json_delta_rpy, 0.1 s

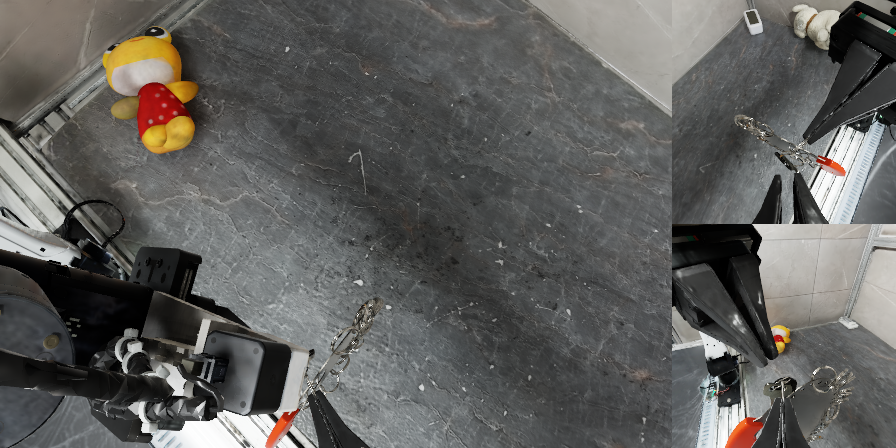R 120 -16 362, 29 93 -21, 95 -30 0, 1. L 116 40 378, 43 -62 -66, -85 -53 -6, 11. Camera 145 -2 750, 19 18 -97, 70 -71 0

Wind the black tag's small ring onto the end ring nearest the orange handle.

{"right": {"rotation": {"roll": 0.0, "pitch": -0.1, "yaw": 0.1}, "grip": 0.00}, "left": {"position": {"x": 0.4, "y": 0.2, "z": -0.1}}}
